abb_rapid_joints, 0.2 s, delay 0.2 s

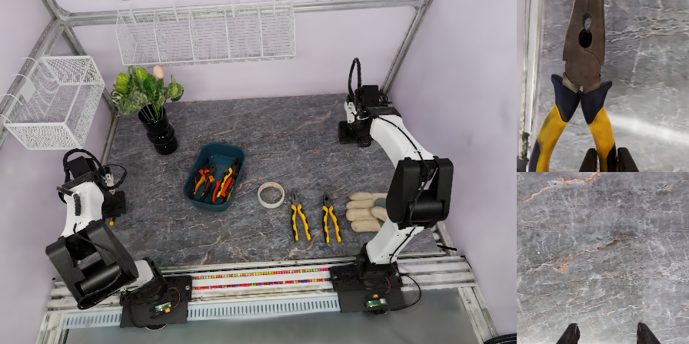R joints -1 96 77 -42 -1 -1, 418 -311 138, 48 0 -88, 0 -100 0, 40. L joints 29 74 48 -48 -5 19, 221 440 83, 19 21 -96, 20 -97 -17, 13. Camera -178 8 898, 53 -2 -85, -6 -100 -1
T_ROB_R: MoveAbsJ [-1.1,96.1,77.0,-42.1,-0.8,-1.3], vmax, fine, tool0;
T_ROB_R: g_MoveTo 39.8;
T_ROB_L: MoveAbsJ [28.8,74.0,48.2,-47.9,-4.9,19.0], vmax, fine, tool0;
T_ROB_L: g_MoveTo 12.6;

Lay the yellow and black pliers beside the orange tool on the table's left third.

T_ROB_R: g_MoveTo 39.9;
T_ROB_L: MoveAbsJ [29.5,80.5,37.7,-32.5,0.1,23.3], vmax, fine, tool0;
T_ROB_L: g_MoveTo 0.0;
